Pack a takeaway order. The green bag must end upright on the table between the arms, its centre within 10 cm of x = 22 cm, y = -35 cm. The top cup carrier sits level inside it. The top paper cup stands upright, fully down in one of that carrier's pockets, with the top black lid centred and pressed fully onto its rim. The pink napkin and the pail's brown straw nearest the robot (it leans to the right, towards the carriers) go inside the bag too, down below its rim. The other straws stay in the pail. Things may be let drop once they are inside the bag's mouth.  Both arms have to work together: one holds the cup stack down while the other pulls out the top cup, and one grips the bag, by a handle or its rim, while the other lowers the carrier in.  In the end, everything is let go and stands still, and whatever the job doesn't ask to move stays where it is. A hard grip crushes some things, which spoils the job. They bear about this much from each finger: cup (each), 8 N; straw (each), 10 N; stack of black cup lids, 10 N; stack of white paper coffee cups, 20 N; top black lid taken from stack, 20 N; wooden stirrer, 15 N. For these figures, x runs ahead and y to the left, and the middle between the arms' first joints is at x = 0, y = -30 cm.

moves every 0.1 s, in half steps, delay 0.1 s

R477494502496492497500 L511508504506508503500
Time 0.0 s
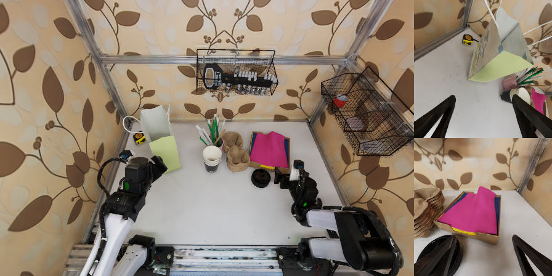C551 R590698367501528596600500499092 L445666351496558581579453538092

R455488504491486496500 L523518508513516506500
R413474509483474493500 L546536516526532513500
R383458518480466488500 L567540524540546517500
R369460517472460485500 L580532532551556519500
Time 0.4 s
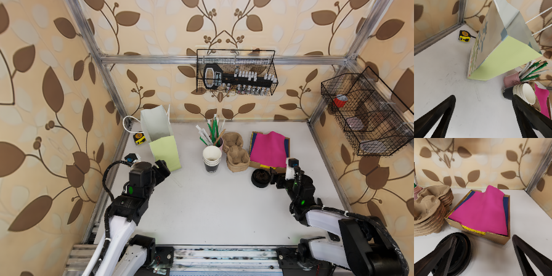C551 R581695367491532594600500509092 L449674352501556583584454530092

R368476511465460482500 L586518540560560519500
R371488504461460479500 L588504544564564519500
R370494501459460477500 L590496544564566519500
R370496499459458477500 L590490544563570521500
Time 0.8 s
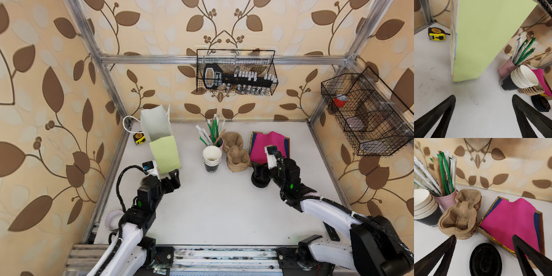C551 R558686371472542586594496533092 L460687355521543588591459498092

R370494499459456477500 L590484542563572521500
R369488497461456477500 L584476541561574523500
R367486493463454477500 L583468537561578523500
R372486489463454479500 L581462537561580525500
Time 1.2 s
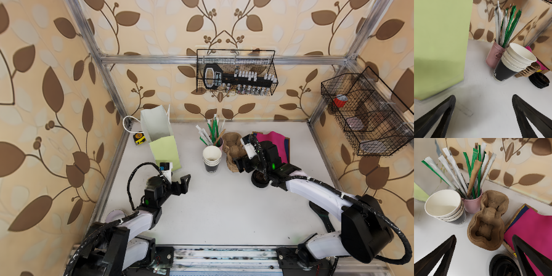C551 R536681374459558570585495553092 L472699360547538580588470463092

R378488487463454479500 L580464539558582527500
R403494485467462482500 L571468533551572523500
R425502478471466483500 L559482521541562521500
R460512473478478486500 L537488507530542515500
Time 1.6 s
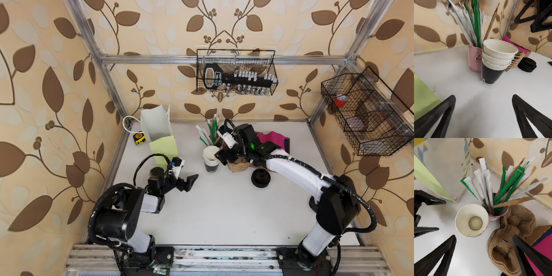C551 R516676377451570553572498570092 L482699366569531565571489430092

R484514475485486491500 L520492500519526509500
R498514477489492494500 L509496495511514506500
R497506485494494497500 L504498499506508503500
R495502491496494497500 L502498502504504501500
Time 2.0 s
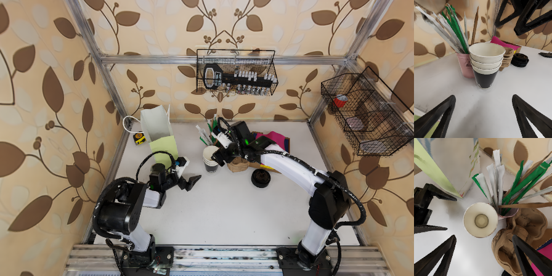C551 R513677375451575545568500574092 L486698367576528559562498421092

R493500493498494498500
R493498495
R492496499 L499498504
R494496501
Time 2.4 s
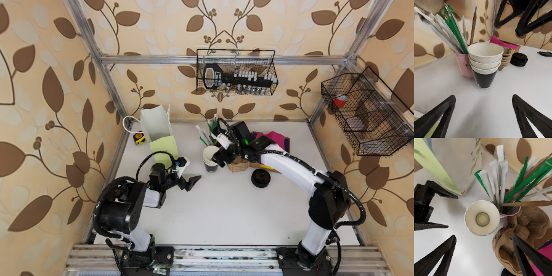C551 R513677374451576543566500575092 L486698367577528558560499420092

hold
hold
hold
hold
hold
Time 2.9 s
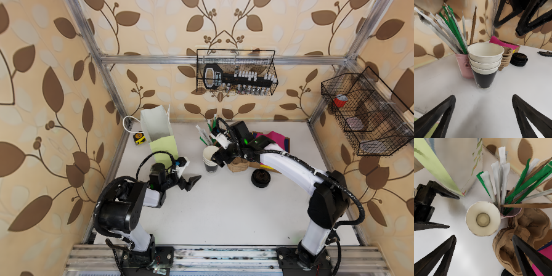C551 R513677374451576543566500575092 L486698367577528558560499420092

hold
hold
hold
hold
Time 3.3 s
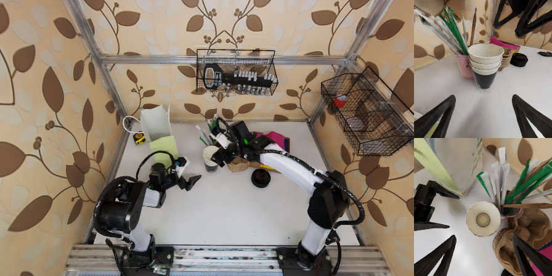C551 R513677374451576543566500575092 L486698367577527558560500420092

R493510505 L509504506495498495500
R488520510 L520506512492498488500
R479532517 L541510523486496477500
R474534522 L556510530482492466500
R473530524 L559504535484490465500
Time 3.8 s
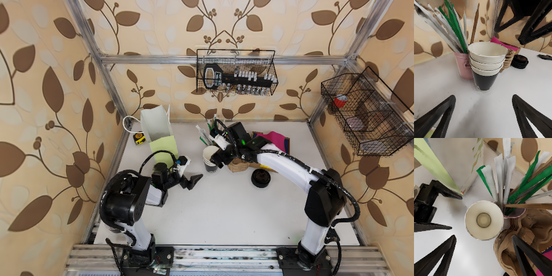C551 R511681374452578541565500576092 L489701369578526557560492421092

R475520524505502505500 L551492535489488468500
R482508523505504505500 L533480532497488473500
R484502522505504505500 L525478529502490480500
R486500520505504505500 L522486524503492484500
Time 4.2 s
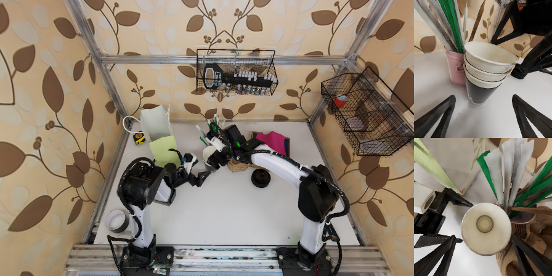C551 R508687376452578540564500577092 L497703374580519557560479423092

R489502518505504505500 L523492520502494488500
R489504516503504505500 L520496514501496492500
R492500513504504503500 L513496508501496494500
R492502513504504503500 L511496508501496494500
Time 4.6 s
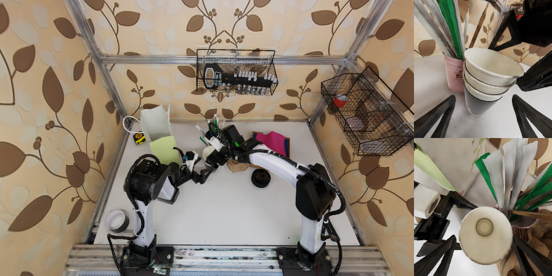C551 R507688378451577541564500577092 L500702377580514558560477423092

R492502513504504503500 L515500509
R491504515504504503500 L517504509501496496500
R491506515504504503500 L517504509
R494502513504504503500 L511504506
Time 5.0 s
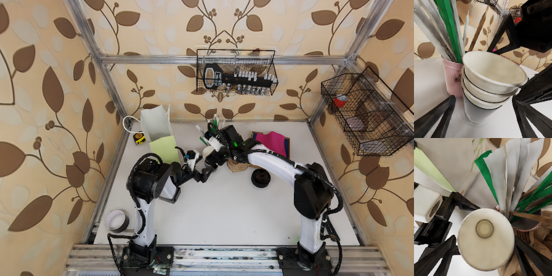C551 R506689378451577541564500577092 L502701378580512558559477423092

R496498511504504503500 L508502503
R496494509504504503495 L504500501498498498495
R496494509504504503495 L504502499498498498495
R496496509504504503495 L504504499498498498495
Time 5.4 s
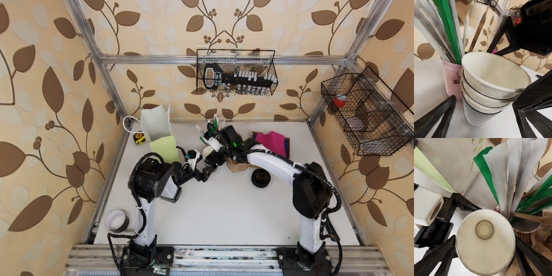C551 R506690379451577541564500577089 L503701379580511559560477423089

R498498510504504503500 L504504499498498500495
R499498508 L502504498498498500495
R499498506 L500502500498498500495
R499498504 L500502500498498500495
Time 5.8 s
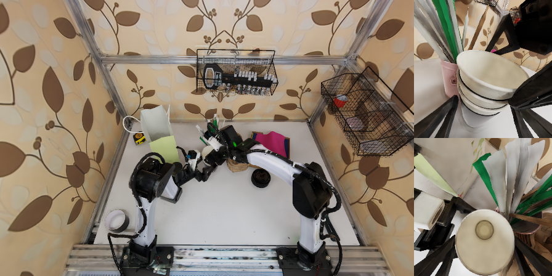C551 R505689379451576541564500576087 L503701379580511559560477423082

L500502500500498500495
L500502498500500500495
L500502498500500500495
L501502496500502500509
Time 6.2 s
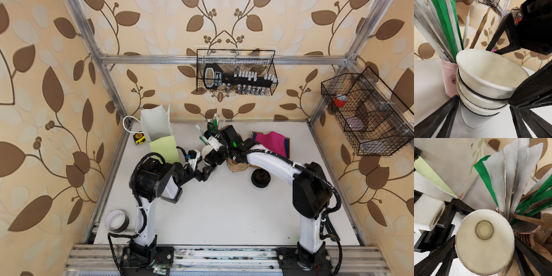C551 R505689380450576542565500576087 L503701379579511560560476424081

hold
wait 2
R502488498498500500500
R505472497496500497500
R505442495494500497500
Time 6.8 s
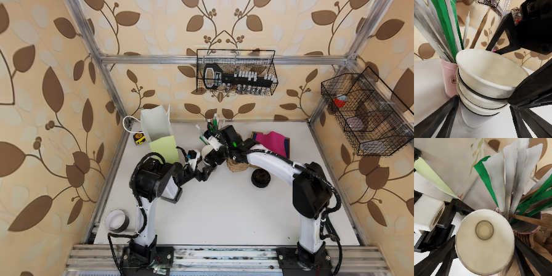C551 R505689380450576542565500576087 L503701379579510560561477424081

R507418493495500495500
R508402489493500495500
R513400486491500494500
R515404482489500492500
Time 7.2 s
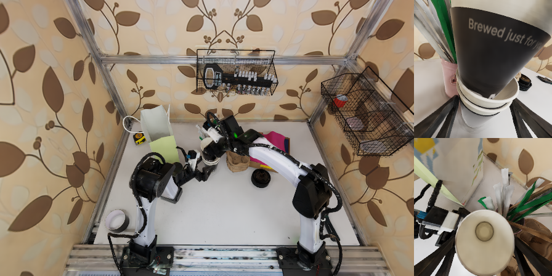C551 R503673381449574544565500576087 L503701379579510560561477424081

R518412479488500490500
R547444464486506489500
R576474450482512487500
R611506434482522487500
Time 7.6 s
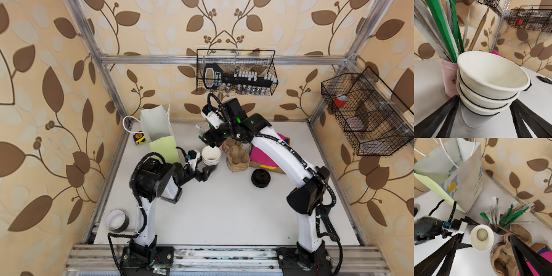C551 R503656382448572546566499575085 L503702379579510560560477424081

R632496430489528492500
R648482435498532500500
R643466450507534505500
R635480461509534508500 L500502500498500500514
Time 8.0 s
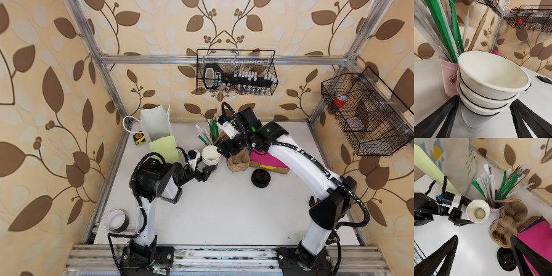C551 R522660371459579546574500567085 L503702379580510560560477424081

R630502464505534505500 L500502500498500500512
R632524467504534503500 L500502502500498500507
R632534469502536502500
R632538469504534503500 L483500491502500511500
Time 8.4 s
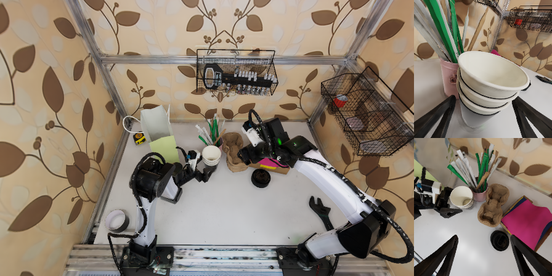C551 R542663365466577554585500553085 L503702379580510559560476424092

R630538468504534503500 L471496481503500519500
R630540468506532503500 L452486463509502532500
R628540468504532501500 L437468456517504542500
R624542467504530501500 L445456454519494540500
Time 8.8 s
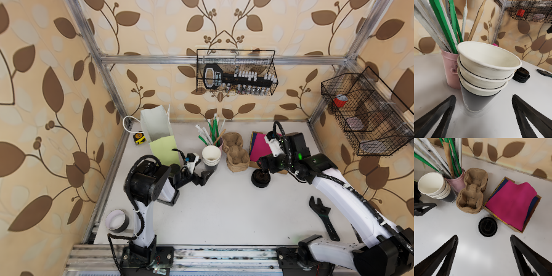C551 R564671360478577560594500535085 L499702374579518559562481424092

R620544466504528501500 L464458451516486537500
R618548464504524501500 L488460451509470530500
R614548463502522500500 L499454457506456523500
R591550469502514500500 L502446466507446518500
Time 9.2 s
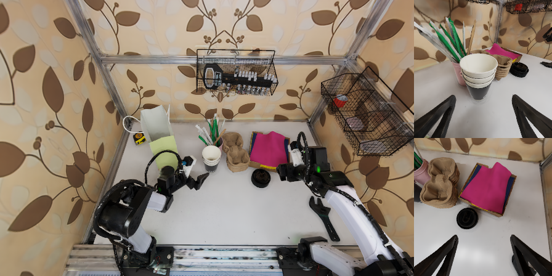C551 R586681355492577564599500513085 L495692365572523565567498426092

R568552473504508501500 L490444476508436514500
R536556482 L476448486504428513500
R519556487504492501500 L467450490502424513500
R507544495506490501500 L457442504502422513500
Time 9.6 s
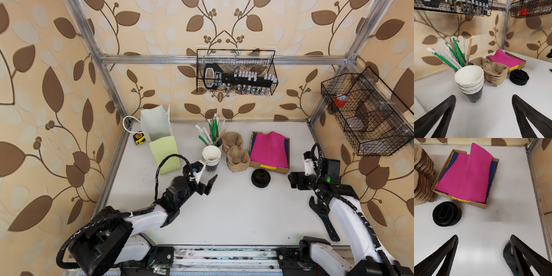C551 R599692351498577563600500503085 L501682356557522579580506440092

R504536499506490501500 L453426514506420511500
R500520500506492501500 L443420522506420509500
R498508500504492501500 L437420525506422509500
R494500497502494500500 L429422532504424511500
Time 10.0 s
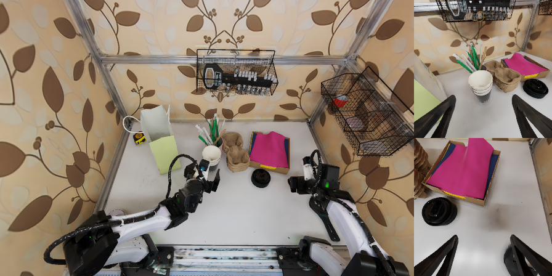C551 R600698351497576565600500505085 L500672356530521593594512467092

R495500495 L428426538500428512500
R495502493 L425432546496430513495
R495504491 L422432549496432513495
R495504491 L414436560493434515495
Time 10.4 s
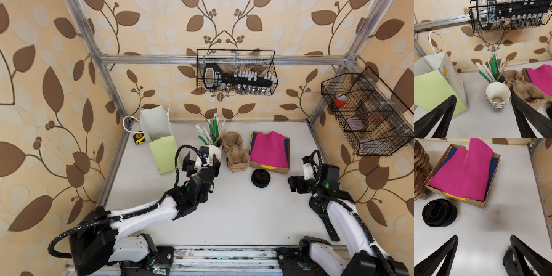C551 R600697352497575566600499506085 L495659363499520598599515498089

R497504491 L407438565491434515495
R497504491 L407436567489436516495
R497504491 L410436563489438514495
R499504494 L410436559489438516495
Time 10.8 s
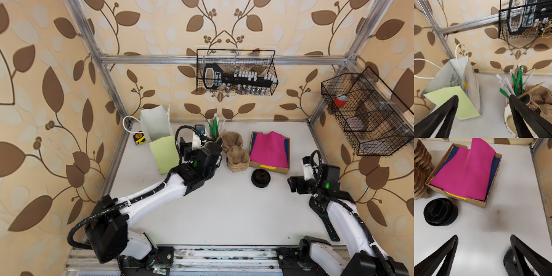C551 R600697351496575566600500507085 L485649376469523592594518527082

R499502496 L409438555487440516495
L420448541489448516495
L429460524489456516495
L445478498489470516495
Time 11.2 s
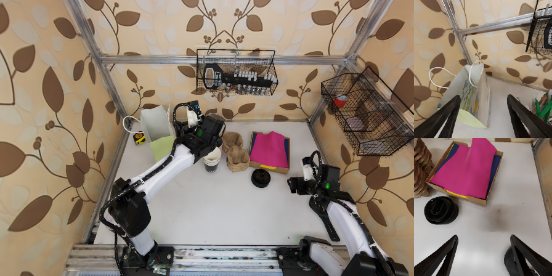C551 R600698351495576565600500507085 L476639389446525580584522550075

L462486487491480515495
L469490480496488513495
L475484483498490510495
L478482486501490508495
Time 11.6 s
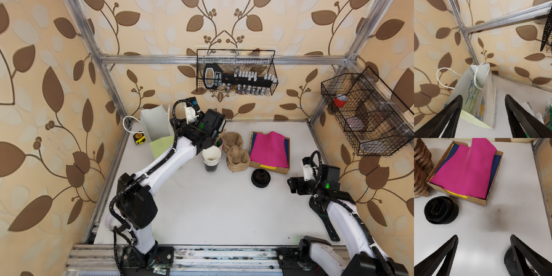C551 R600698351495576565600500507085 L473639390440526575579527555068

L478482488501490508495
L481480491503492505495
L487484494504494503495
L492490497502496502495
